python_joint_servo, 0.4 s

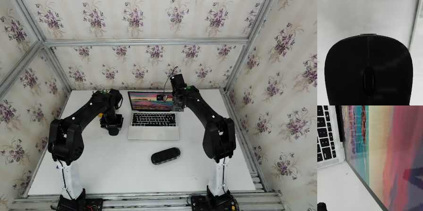R joints 18 116 105 -45 12 -73, 501 -168 170, 59 -1 -81, 81 -4 59, 89. L joints -19 117 99 -74 0 -17, 361 182 95, -2 1 -100, -3 -100 -1, 56. Camera -130 -41 876, 64 -2 -77, -3 -100 1
right.servo_j([0.310, 2.029, 1.824, -0.780, 0.203, -1.272])
right.gripper.move(0.089)
left.servo_j([-0.330, 2.035, 1.736, -1.299, 0.002, -0.292])
left.gripper.move(0.056)

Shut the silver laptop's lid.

right.servo_j([0.356, 1.870, 1.680, -0.935, 0.192, -1.209])
right.gripper.move(0.088)
left.servo_j([-0.330, 2.035, 1.736, -1.298, 0.002, -0.292])
left.gripper.move(0.045)
